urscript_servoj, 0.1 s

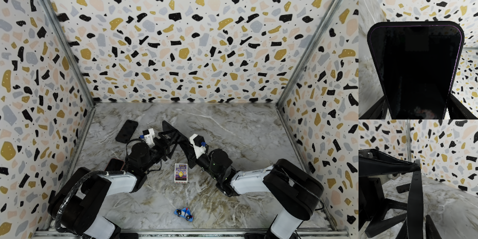R joints 46 100 36 62 1 1, 328 29 188, 71 70 -2, 70 -71 0, 19. L joints -27 88 28 58 17 -90, 348 68 207, 71 -70 -1, 2 0 100, 74. Camera -138 62 889, 65 -1 -76, 0 -100 1
servoj([0.8060, 1.7395, 0.6301, 1.0758, 0.0089, 0.0102]) # right
rq_move(203) # right
servoj([-0.4745, 1.5360, 0.4925, 1.0119, 0.3041, -1.5765]) # left
rq_move(52) # left

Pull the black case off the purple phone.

servoj([0.8065, 1.7353, 0.6303, 1.0712, 0.0093, 0.0102]) # right
rq_move(207) # right
rq_move(81) # left
